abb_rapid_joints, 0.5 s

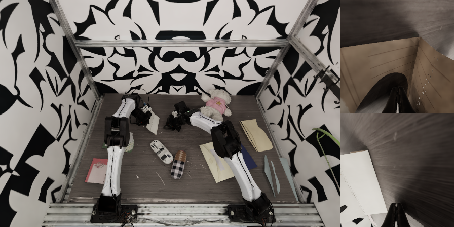R joints 32 149 119 -29 -31 57, 472 85 13, 12 68 -73, -23 -69 -68, 0. L joints -3 152 133 -72 35 3, 487 173 14, -9 -58 -81, -6 -81 59, 0. Camera -123 66 904, 62 -1 -78, 0 -100 1
T_ROB_R: MoveAbsJ [32.4,148.8,119.4,-29.1,-30.9,56.8], vmax, fine, tool0;
T_ROB_R: g_MoveTo 0.0;
T_ROB_L: MoveAbsJ [-2.6,152.4,133.1,-72.5,35.1,2.6], vmax, fine, tool0;
T_ROB_L: g_MoveTo 0.0;

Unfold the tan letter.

T_ROB_R: MoveAbsJ [30.8,142.6,115.7,-28.1,-32.9,55.3], vmax, fine, tool0;
T_ROB_L: MoveAbsJ [-3.6,150.9,132.0,-69.8,29.9,0.5], vmax, fine, tool0;
